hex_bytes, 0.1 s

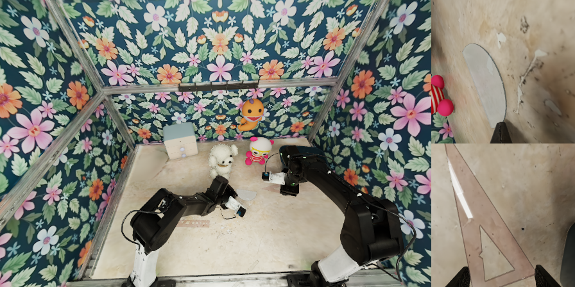R 296 721 399, 4 98 20, 25 -20 95, 60. L 76 808 407, 63 65 43, -47 76 -46, 0. Camera 824, -2 73 69, 100 3 0

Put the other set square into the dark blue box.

7AE8AD8107CE80A7E1C937EF86D8117AB7F77E0FFF
